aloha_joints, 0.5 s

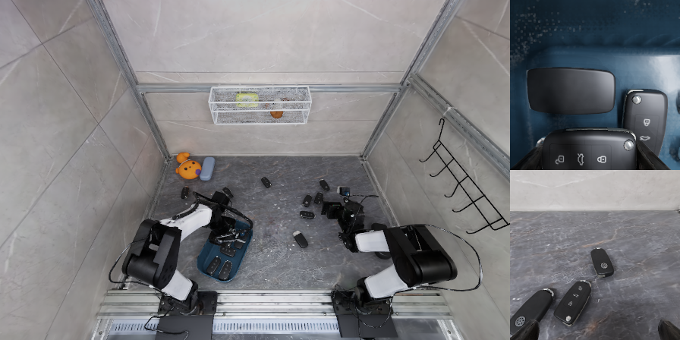R joints 7 89 18 51 7 2, 377 -282 99, 93 -1 -36, -1 -100 1, 91. L joints -20 90 47 -43 14 92, 231 180 40, -2 -27 -96, -94 35 -8, 65. Camera -118 71 887, 65 0 -76, 0 -100 0
[-0.343, 1.563, 0.825, -0.754, 0.240, 1.603, 0.71, 0.122, 1.552, 0.311, 0.887, 0.119, 0.042, 1.00]

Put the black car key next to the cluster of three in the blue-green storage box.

[-0.351, 1.560, 0.830, -0.732, 0.256, 1.614, 0.46, 0.122, 1.552, 0.311, 0.887, 0.119, 0.042, 1.00]
